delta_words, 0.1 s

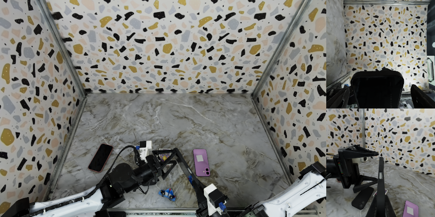R 117 600 197, -48 0 88, 88 -8 47, 9. L 43 616 292, 88 -10 46, -9 -100 -4, 86. Camera 889, 1 76 65, 100 -1 0

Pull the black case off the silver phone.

R down 1 tipaway 0 close 9 L right 2 down 1 away 2 tipaway 0 open 1
